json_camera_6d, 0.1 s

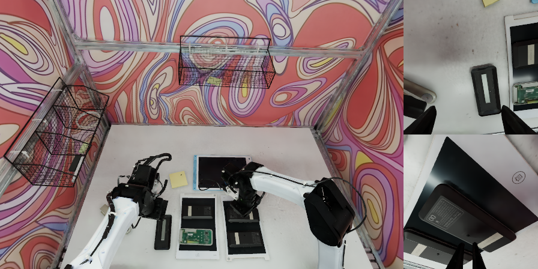R 167 306 868, 7 74 67, 77 -47 44, 12. L -180 271 792, 0 47 88, 99 13 -7, 75. Camera 894, 3 -66 -75
{"right": {"position": [0.167, 0.306, 0.868], "rotation": [-0.637, -0.483, 0.601, 0.767, -0.469, 0.437], "gripper": 0.012}, "left": {"position": [-0.180, 0.271, 0.792], "rotation": [0.149, -0.875, 0.461, 0.989, 0.130, -0.073], "gripper": 0.075}}

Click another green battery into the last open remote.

{"right": {"position": [0.165, 0.297, 0.860], "rotation": [-0.640, -0.510, 0.575, 0.767, -0.466, 0.440], "gripper": 0.011}, "left": {"position": [-0.180, 0.270, 0.792], "rotation": [0.149, -0.875, 0.461, 0.989, 0.130, -0.073], "gripper": 0.075}}
